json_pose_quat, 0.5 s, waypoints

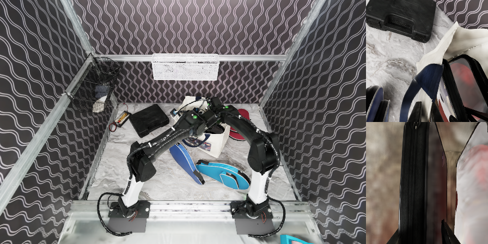R 405 -56 147, 18 54 -83, 87 -47 -12, 38. L 356 40 234, 63 33 -71, 67 -68 29, 11. Camera -123 38 883, 62 0 -79, 0 -100 0
{"right": {"position": [0.405, -0.056, 0.147], "rotation": [0.197, -0.829, -0.475, -0.219], "gripper": 0.038}, "left": {"position": [0.356, 0.040, 0.234], "rotation": [0.012, -0.833, -0.399, -0.384], "gripper": 0.011}}

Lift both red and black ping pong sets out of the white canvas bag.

{"right": {"position": [0.428, -0.068, 0.153], "rotation": [0.131, -0.827, -0.482, -0.260], "gripper": 0.030}, "left": {"position": [0.356, 0.039, 0.234], "rotation": [0.005, -0.831, -0.403, -0.383], "gripper": 0.006}}
